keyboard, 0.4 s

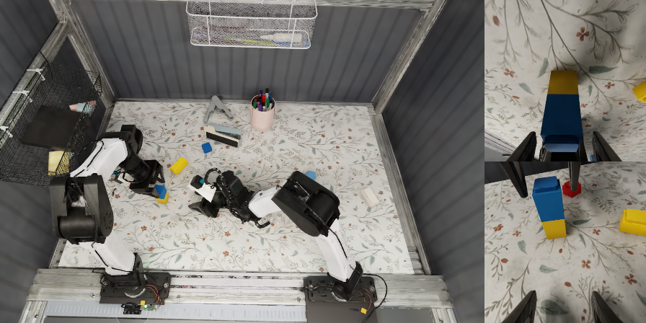R -156 910 428, -87 45 21, 27 8 96, 53. L -272 856 446, 32 94 -6, 15 1 99, 52. Camera 940, 0 84 54, 100 -1 0

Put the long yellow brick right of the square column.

R> d45 r4 w9 k5 e8 l4 L> d3 r29 w11 e1 j2 z4
